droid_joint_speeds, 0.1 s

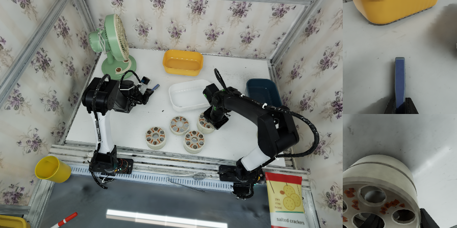R joints 29 93 59 -58 0 75, 226 -171 57, 0 0 -100, -71 -70 0, 42. L joints -8 120 43 47 31 16, 439 168 12, 68 -59 -44, -65 -76 0, 10. Camera -196 8 894, 49 3 -87, 7 -100 0

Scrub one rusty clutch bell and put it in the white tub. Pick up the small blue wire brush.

[0.01, -0.09, 0.27, -0.33, 0.00, -0.06, 1.00, 0.02, -0.47, 0.01, -0.47, 0.01, 0.00, 1.00]
